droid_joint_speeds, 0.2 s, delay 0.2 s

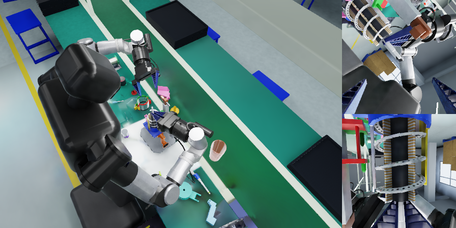R joints -30 -30 17 -89 -110 84 10, 285 17 279, -26 93 -28, -96 -27 0, 10. L joints -42 59 -27 -83 137 89 39, 311 101 355, -30 -90 -32, 64 -44 63, 102. Camera 26 -536 1228, 29 45 -84, 83 -55 0

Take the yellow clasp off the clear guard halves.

[0.00, 0.00, 0.00, 0.00, 0.00, 0.00, 0.00, 0.80, 0.00, 0.00, 0.00, 0.00, 0.00, 0.00, 0.00, 0.00]
